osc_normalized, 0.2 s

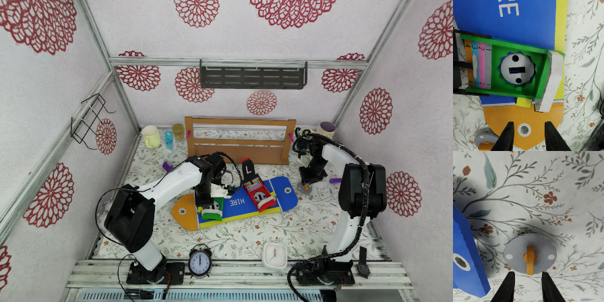R 358 -317 62, 0 0 -100, 19 -98 0, 29. L 234 137 108, 1 0 -100, -99 -13 -1, 32. Camera -140 60 876, 64 -1 -77, 0 -100 1

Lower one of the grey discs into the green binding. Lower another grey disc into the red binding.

[0.000, 0.000, 0.000, 0.000, 0.000, 0.000, 0.36, 0.049, 0.101, 0.000, 0.007, -0.001, 0.238, 0.29]
